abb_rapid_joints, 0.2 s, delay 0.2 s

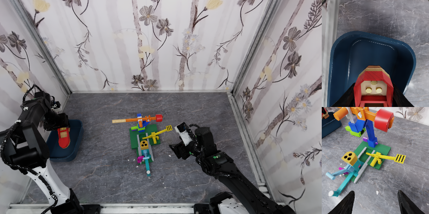R joints 22 56 32 -12 -21 -6, 266 -136 166, 57 60 -56, 66 -74 -12, 63. L joints 23 112 92 -59 6 7, 390 461 110, 20 0 -98, 25 -97 5, 49. Camera -128 -65 903, 64 0 -77, 0 -100 0
T_ROB_R: MoveAbsJ [22.1,55.9,31.9,-11.7,-20.6,-6.4], vmax, fine, tool0;
T_ROB_R: g_MoveTo 62.6;
T_ROB_L: MoveAbsJ [23.2,112.3,92.0,-58.8,5.6,6.9], vmax, fine, tool0;
T_ROB_L: g_MoveTo 48.7;

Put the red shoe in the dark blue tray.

T_ROB_R: MoveAbsJ [17.7,54.4,36.1,-24.8,-25.7,-19.8], vmax, fine, tool0;
T_ROB_R: g_MoveTo 62.3;
T_ROB_L: MoveAbsJ [23.9,114.7,86.9,-51.7,3.0,6.9], vmax, fine, tool0;
T_ROB_L: g_MoveTo 6.0;
